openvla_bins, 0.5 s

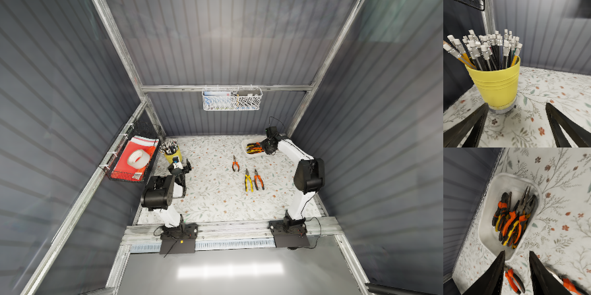R 312 7 961, 1 17 99, 57 81 -14, 35. L -288 100 915, -25 -63 73, 96 -22 14, 89. Camera 884, 0 -64 -77

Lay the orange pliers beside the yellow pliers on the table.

128 105 148 121 152 149 104 128 128 128 128 128 128 255
